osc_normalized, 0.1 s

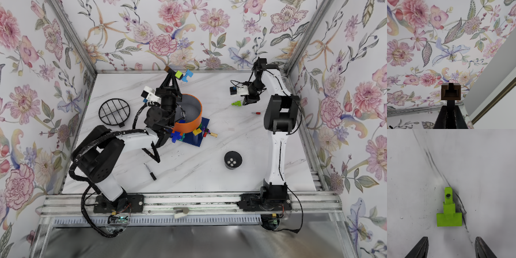R 512 -273 45, 13 27 -96, 99 7 15, 50. L 397 77 337, 91 -9 40, -35 35 87, 8. Camera -159 4 903, 50 -1 -87, -1 -100 0

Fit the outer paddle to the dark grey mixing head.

[0.002, 0.011, -0.040, -0.003, 0.005, -0.004, -0.09, 0.000, 0.000, 0.000, 0.000, 0.000, 0.000, 1.00]
